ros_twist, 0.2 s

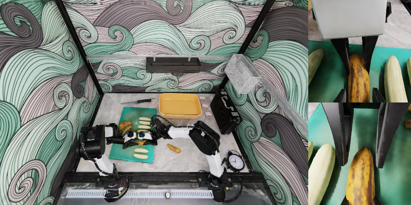R 231 128 29, -13 74 -67, 99 15 -2, 24. L 225 180 51, 6 -91 -42, -100 -6 -2, 30. Camera -134 62 892, 65 0 -76, 0 -100 0

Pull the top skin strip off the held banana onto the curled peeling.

right_twist: {linear: {x: 0.000, y: 0.000, z: 0.000}, angular: {x: 0.00, y: 0.00, z: 0.00}}
right_gripper: {position: 0.022}
left_twist: {linear: {x: -0.003, y: -0.003, z: -0.012}, angular: {x: 0.00, y: 0.00, z: 0.00}}
left_gripper: {position: 0.031}
